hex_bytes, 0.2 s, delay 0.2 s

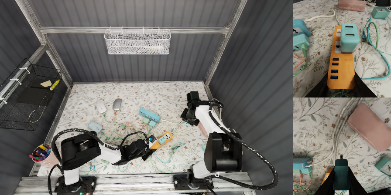R 250 772 440, 6 97 25, 84 9 -54, 26. L 30 869 314, 67 60 44, 55 0 -84, 48. Camera 885, 0 78 63, 100 0 0

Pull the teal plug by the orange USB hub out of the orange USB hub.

8338438AE83F96E736FFF800800800800800800F39
